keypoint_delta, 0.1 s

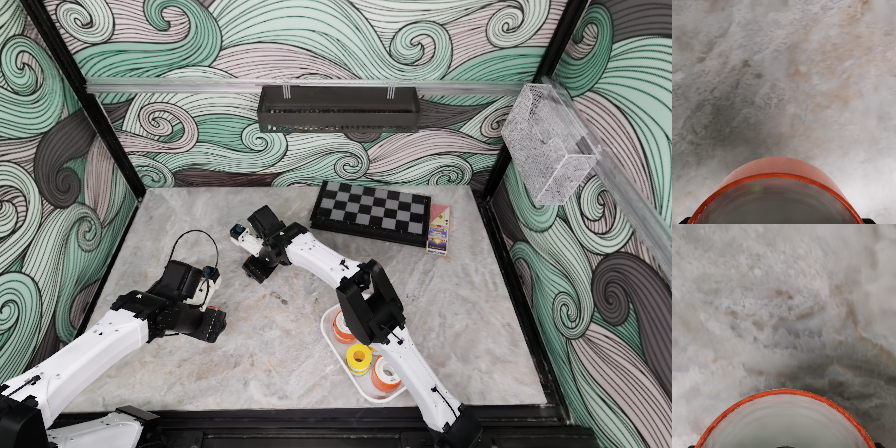R -209 843 563, -49 83 26, 48 1 88, 67. L -290 802 377, 12 93 36, 95 0 -30, 67. Camera 888, 0 77 64, 100 -1 0

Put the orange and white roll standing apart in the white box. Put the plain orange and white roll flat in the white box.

R516434486501495516490493497 L498458494485504493505503486
